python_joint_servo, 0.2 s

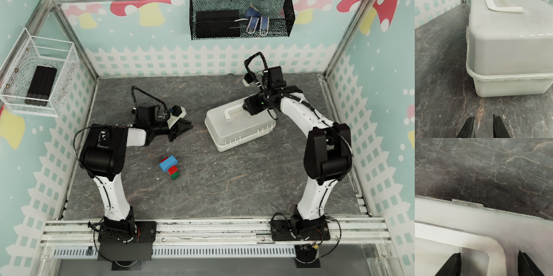R joints 13 107 85 -34 -15 -15, 458 -155 141, 48 36 -80, 55 -83 -5, 51. L joints -10 112 53 23 57 30, 399 93 82, 29 -90 -33, -95 -32 2, 16. Camera -165 4 948, 50 1 -86, -1 -100 -2
right.servo_j([0.219, 1.871, 1.491, -0.587, -0.257, -0.263])
right.gripper.move(0.051)
left.servo_j([-0.174, 1.963, 0.927, 0.403, 0.998, 0.529])
left.gripper.move(0.016)

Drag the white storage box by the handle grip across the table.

right.servo_j([0.217, 1.865, 1.515, -0.595, -0.218, -0.284])
right.gripper.move(0.052)
left.gripper.move(0.015)
